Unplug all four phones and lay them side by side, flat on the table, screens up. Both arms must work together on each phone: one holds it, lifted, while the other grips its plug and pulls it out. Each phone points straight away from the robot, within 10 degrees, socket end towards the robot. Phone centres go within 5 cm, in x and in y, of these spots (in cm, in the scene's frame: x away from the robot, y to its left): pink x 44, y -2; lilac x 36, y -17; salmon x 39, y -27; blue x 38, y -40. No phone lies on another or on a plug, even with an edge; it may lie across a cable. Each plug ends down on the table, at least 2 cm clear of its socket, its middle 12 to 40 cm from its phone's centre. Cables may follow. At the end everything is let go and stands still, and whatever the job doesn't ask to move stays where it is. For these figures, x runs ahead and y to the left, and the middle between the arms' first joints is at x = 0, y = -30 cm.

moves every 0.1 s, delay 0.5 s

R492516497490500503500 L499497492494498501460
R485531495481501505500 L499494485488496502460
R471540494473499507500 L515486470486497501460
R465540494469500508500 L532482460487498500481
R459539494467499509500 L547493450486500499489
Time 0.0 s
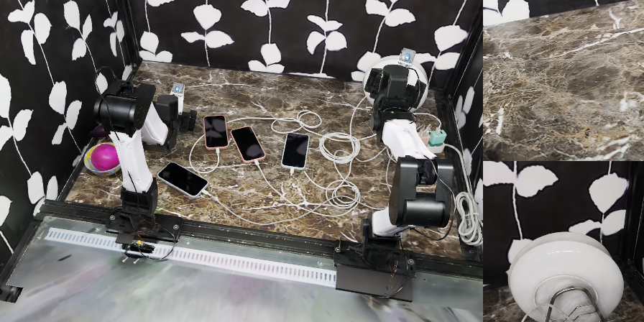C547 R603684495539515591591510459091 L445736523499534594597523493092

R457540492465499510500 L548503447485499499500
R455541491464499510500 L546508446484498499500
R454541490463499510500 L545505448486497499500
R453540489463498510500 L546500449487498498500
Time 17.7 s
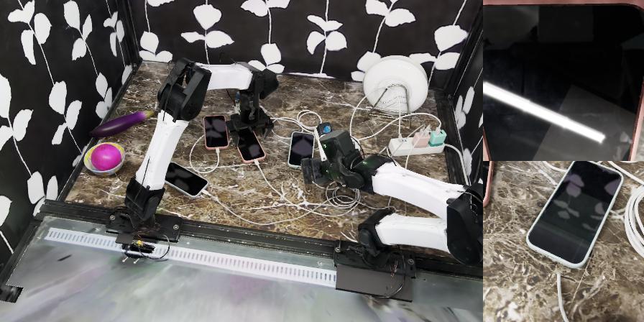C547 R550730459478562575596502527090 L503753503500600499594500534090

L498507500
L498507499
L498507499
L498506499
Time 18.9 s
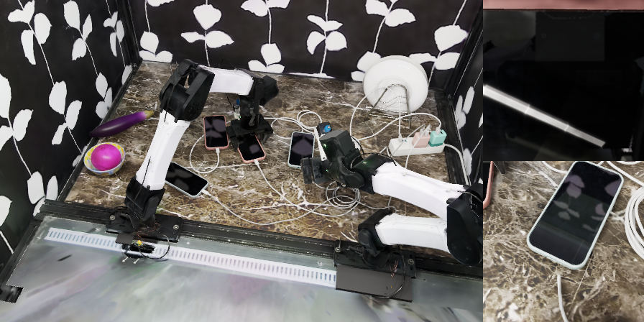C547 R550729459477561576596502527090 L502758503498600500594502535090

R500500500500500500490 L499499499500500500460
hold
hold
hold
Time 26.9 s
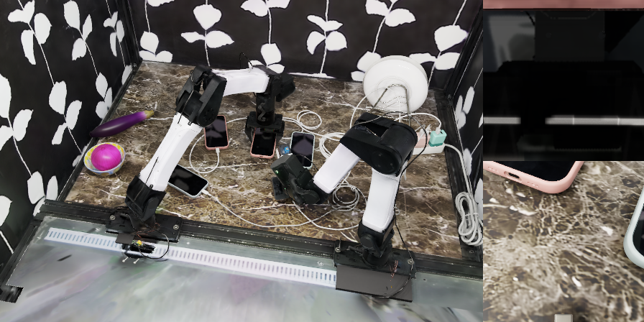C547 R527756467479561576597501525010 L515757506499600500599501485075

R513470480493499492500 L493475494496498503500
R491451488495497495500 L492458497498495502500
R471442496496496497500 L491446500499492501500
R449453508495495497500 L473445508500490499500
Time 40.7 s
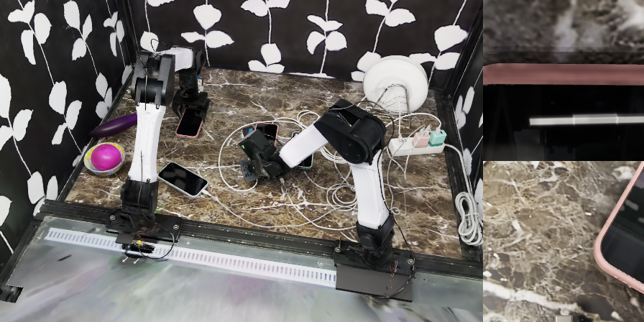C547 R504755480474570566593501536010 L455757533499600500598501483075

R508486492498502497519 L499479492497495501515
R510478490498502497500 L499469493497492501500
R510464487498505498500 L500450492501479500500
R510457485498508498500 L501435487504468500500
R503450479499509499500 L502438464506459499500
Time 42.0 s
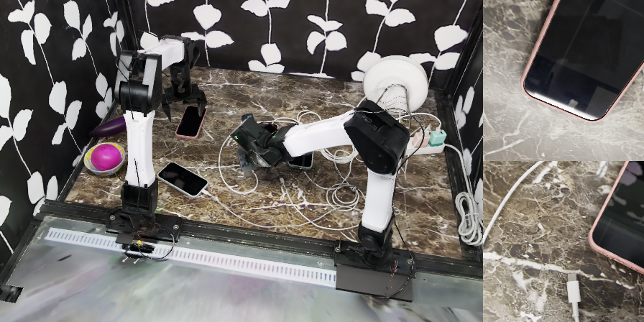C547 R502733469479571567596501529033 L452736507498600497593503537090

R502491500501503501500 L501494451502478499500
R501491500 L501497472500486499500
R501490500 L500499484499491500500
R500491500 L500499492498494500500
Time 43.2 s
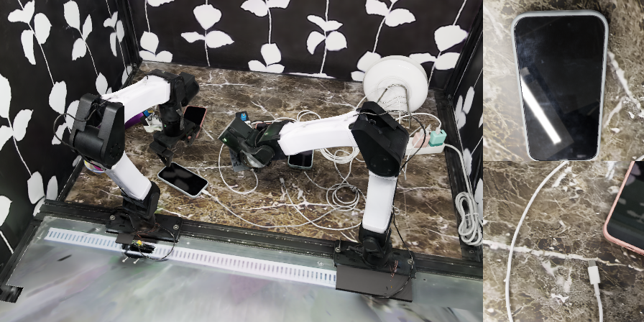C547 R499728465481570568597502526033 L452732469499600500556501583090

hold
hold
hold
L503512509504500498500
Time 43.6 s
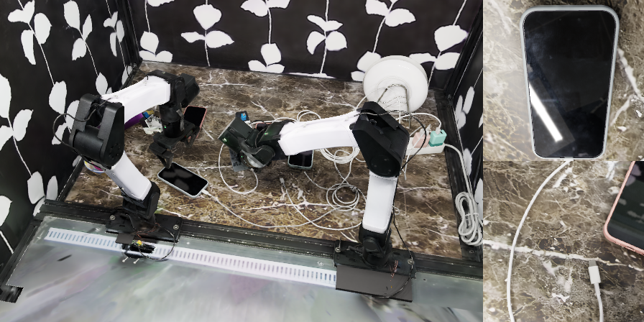C547 R499728465481570568597502526033 L452732468499600498556502583090

L507525517507500497500
L506542517507500497500
L506550517507500497500
L504545513505500498500
L504536511504500499500
L505525513504500498500
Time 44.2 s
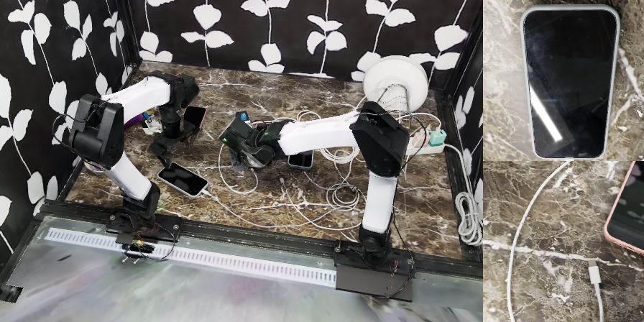C547 R499727465481570568597502526033 L452735467500600499556501583090

L504520512504500499500
L501518508502500500500
L500517504
L499513503
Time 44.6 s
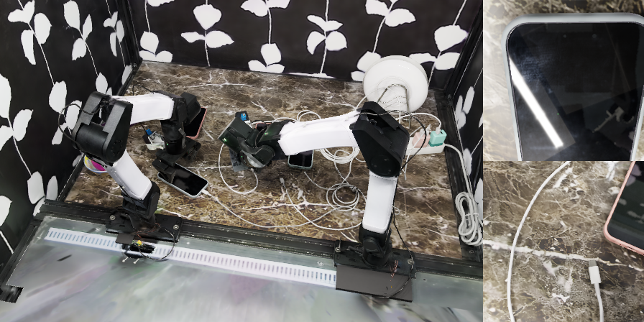C547 R499727465481570568597502526033 L452749467500600498556502583090

L499508504
L500504506
L500503506
L500503505
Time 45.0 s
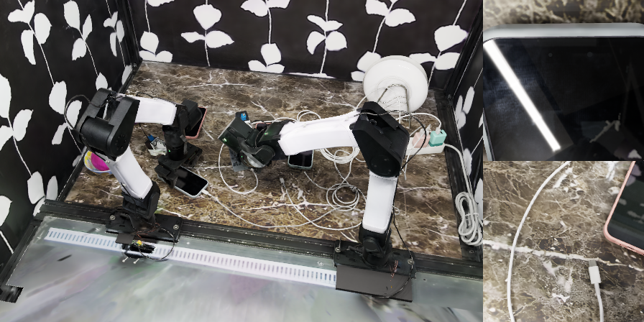C547 R499727465481570568597502526033 L452754467500600499556501583090

L500503505
L500503504
L499502503
L499501502
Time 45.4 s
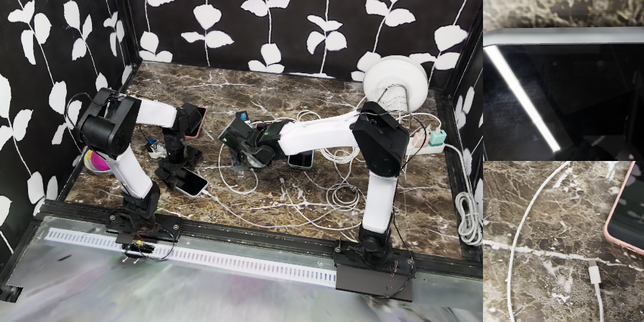C547 R499727465481570568597502526033 L452756467500600499556500583090

hold
hold
hold
hold
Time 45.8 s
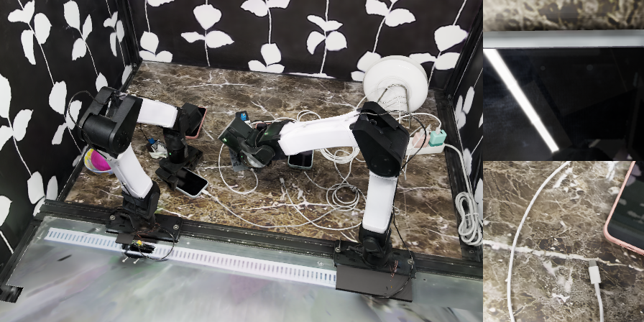C547 R499727465481570568597502526033 L452757468500600500556500583090

L499500499499500500460
L499500499499500500460
L500500500499500500460
L500500500500500500460
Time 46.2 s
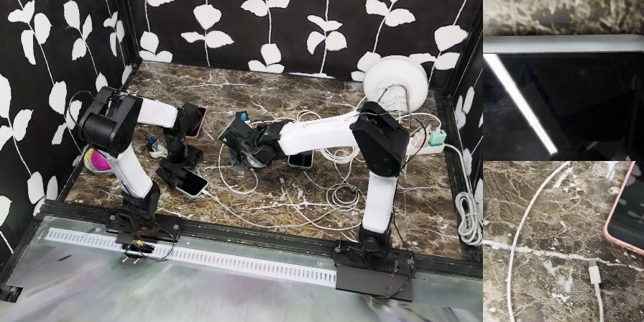C547 R499727465481570568597502526033 L452757469500600501556499583090

L500500500500500500460
L498486496497503501490
L496472491495506502490
L511460506496515502490
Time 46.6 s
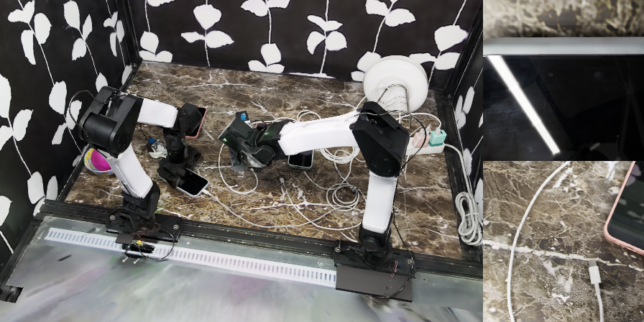C547 R499727465481570568597502526033 L452757468500600500556500583075

L528453525500523499490
L545464541502529498490
L552479545501532499490
L553490542498532501490
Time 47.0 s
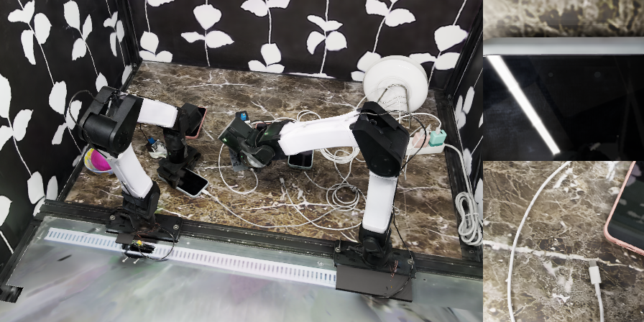C547 R499727465481570568597502526033 L452756468499600499557502582075

L552492541497532501490
L551489541499530500490
L549488540499529500490
L541488532500522500490
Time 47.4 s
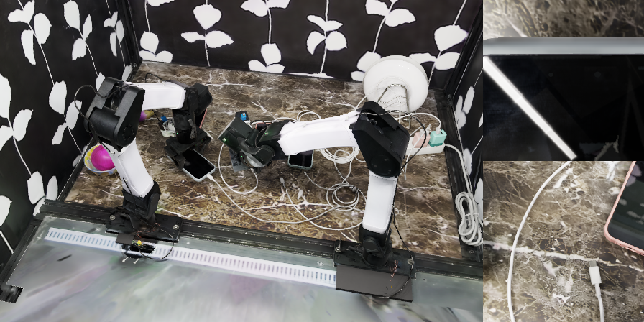C547 R499727465480570568597502526033 L461745477499600499572501569075

L534490526501516500490
L518491511500509500490
L508492502500505500490
L503492497499503500490
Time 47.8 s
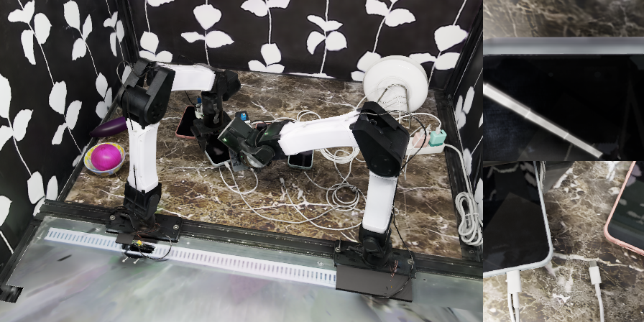C547 R499727465480570568597502526033 L478745493498600498590503544075

L503492497
L504492498
L505492499
L505493500
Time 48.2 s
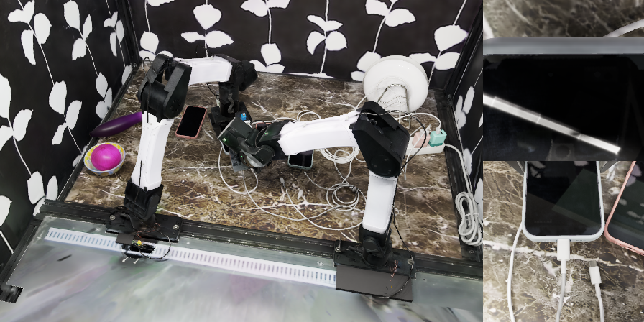C547 R499727465480570568597502526033 L488745502498600499595502530075

L505494500
L503496500
L501498500
hold
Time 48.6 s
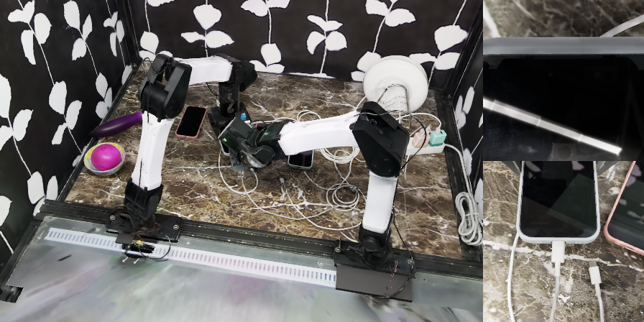C547 R499727465480570568597502526033 L487744501497600498596503528075

hold
hold
R494506510500499501500
R487512519501498503500
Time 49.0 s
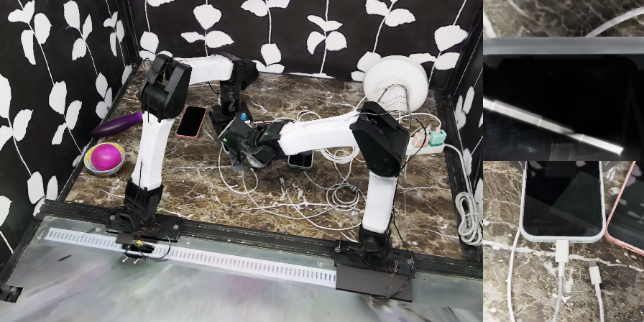C547 R499727465480570568597502526033 L488743501498600498596503527075

R483525530
R484539538500499500500
R488542535499499498500
R491537530499499498500
R493527522499499499500
R495522517499500499500
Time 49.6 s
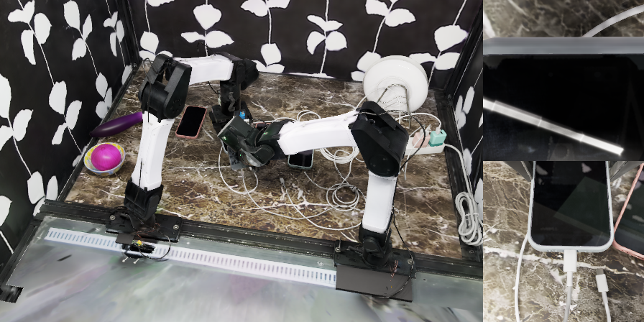C547 R496728468478568569596505527033 L489743501498600498596503527075

R498517511
R500514506
R501511503
R501511502
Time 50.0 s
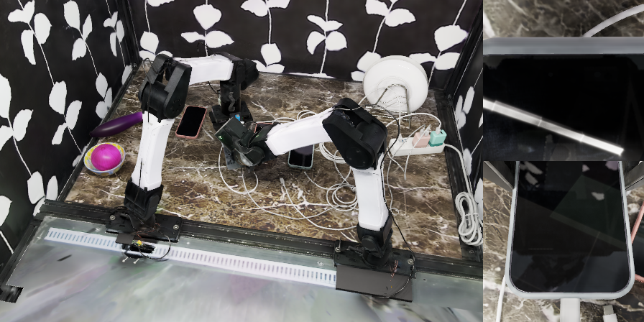C547 R495739477480570569597502525033 L489743501498600498596502527075

R502511502498499498500
R502510502
R502507501
R501504501
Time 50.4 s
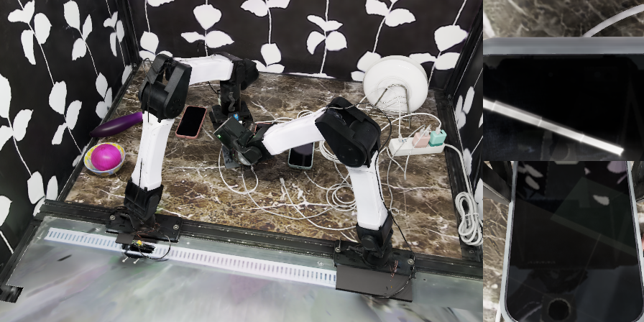C547 R493741480480569569597503525033 L489743501498600498596502527075

R501502500
hold
hold
hold
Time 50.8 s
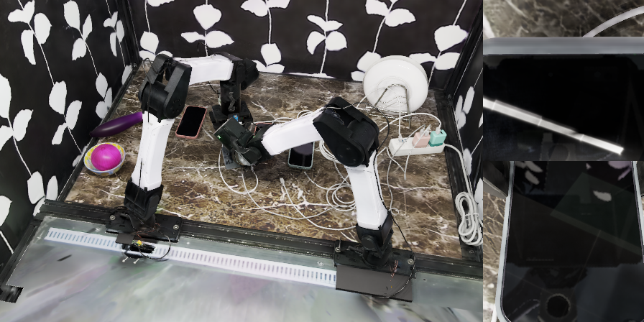C547 R494743480481571568597502526033 L489743501498600499596502527075

R500501500500500500466
R500500500500500500466
R500500500500500500486
R499500499500500500490
R499500499500500500490
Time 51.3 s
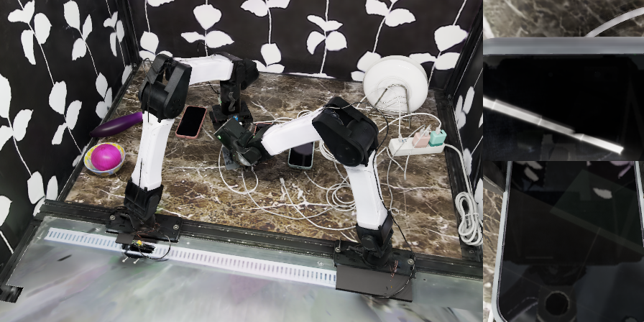C547 R494744480481571568597502526033 L489743501498600499596502527075

R499500499500500500490
R501500492 L499499504
R504500486500501501490 L497499509500501500490
R508500479 L496499515
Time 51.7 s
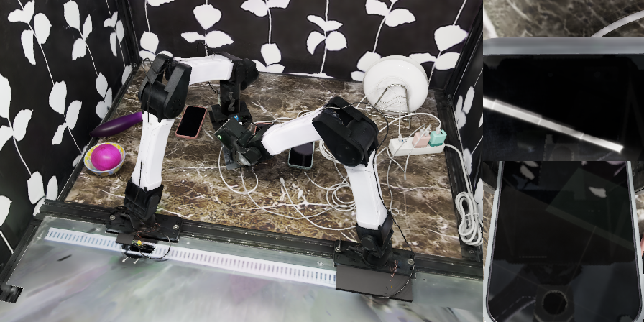C547 R494744481481571568597501526010 L488743502497600499596503527075

R510500471 L496499520
R511502466 L496502526
R511506463496499498490 L495504532503503500490
R510515464495498498490 L495510536507511500490
R510521465494497497491 L496514539511519499490
R511524477496499499491 L498521527509529500490
R510521488 L500528513505536502490
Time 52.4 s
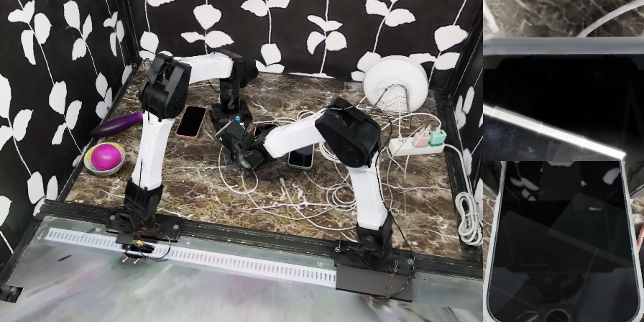C547 R494741479480567572597503524010 L489741500498600494597503526075

R509521493 L500535505502533504490
R506521495499502501490 L498537502501527505490
R506521496499502499490 L498537502500517505490
R507520496 L498535501500509504490
